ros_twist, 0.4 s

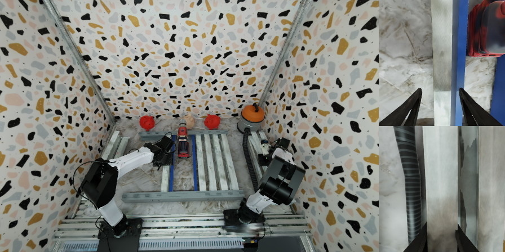R 264 -498 67, 36 -9 -93, -9 -99 6, 34. L 308 90 78, 32 -6 -95, -6 -100 4, 67. Camera -144 -22 891, 67 -5 -74, -9 -100 -1

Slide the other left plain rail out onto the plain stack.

right_twist: {linear: {x: 0.001, y: -0.001, z: 0.000}, angular: {x: 0.00, y: 0.00, z: 0.01}}
right_gripper: {position: 0.050}
left_twist: {linear: {x: 0.000, y: 0.000, z: 0.000}, angular: {x: 0.00, y: 0.00, z: 0.00}}
left_gripper: {position: 0.068}
